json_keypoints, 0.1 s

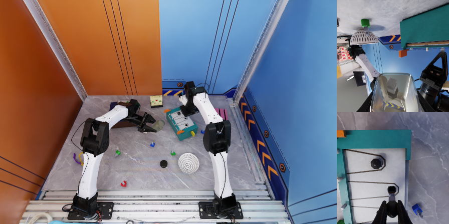R 496 -176 122, 24 10 -97, 44 -90 1, 15. L 391 12 135, -28 -93 -26, 95 -31 9, 45. Camera -134 -58 879, 65 0 -76, 0 -100 0
{"right": {"points": [466.9, -188.1, 238.2, 487.9, -160.2, 122.0, 503.2, -191.9, 122.5]}, "left": {"points": [424.5, 123.3, 166.1, 422.2, 2.3, 137.8, 360.6, 22.2, 132.2]}}

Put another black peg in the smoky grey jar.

{"right": {"points": [466.6, -186.8, 256.8, 487.4, -164.2, 140.3, 496.3, -182.1, 140.1]}, "left": {"points": [424.5, 123.3, 166.2, 417.1, 3.9, 137.5, 365.7, 20.6, 132.8]}}
